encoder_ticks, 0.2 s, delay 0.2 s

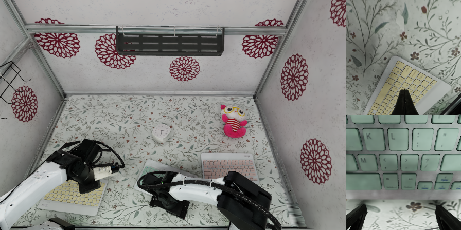R joints 63 96 53 -50 -2 84, 117 -64 13, -1 0 -100, -36 -93 0, 92. L joints -21 70 46 -59 -1 47, 192 231 80, 13 -4 -99, -93 -37 -10, 0. Camera -112 -71 881, 63 -1 -77, 0 -100 1
2767,3136,2654,1481,2030,3009,92,1805,2842,2570,1376,2039,2585,0

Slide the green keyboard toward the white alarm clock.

2617,3163,2663,1496,2041,2756,93,1805,2842,2570,1376,2039,2585,0
